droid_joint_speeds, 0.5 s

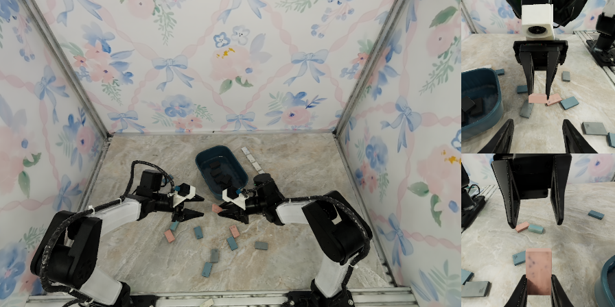R joints 28 103 43 25 -56 -28, 280 -2 104, 2 94 -33, 100 -3 -4, 24. L joints -14 92 44 -3 64 49, 280 72 136, 2 -94 -33, -100 -2 -1, 49. Camera -113 -22 907, 63 -2 -78, -2 -100 0

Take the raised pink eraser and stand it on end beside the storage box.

[0.00, 0.00, -0.01, 0.02, 0.00, 0.01, 0.86, 0.00, 0.00, 0.00, 0.02, 0.00, -0.03, 0.45]
